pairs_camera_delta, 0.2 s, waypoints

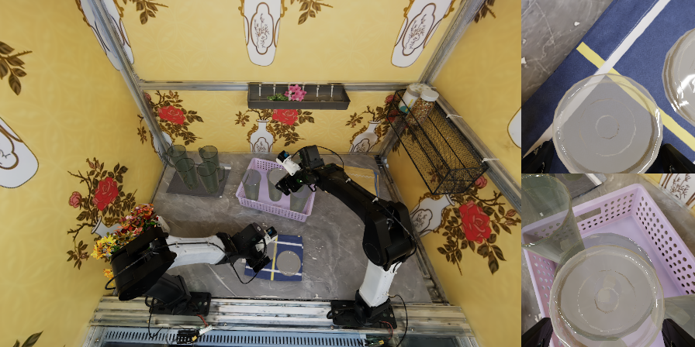R 100 27 900, -49 13 86, 69 -55 47, 90. L 1 302 863, 44 33 84, 53 65 -54, 88. Camera 883, -1 -63 -78

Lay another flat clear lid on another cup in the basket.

R: grip=-13 | L: rotation rx=+0.0 ry=+0.0 rz=-0.1 grip=-12
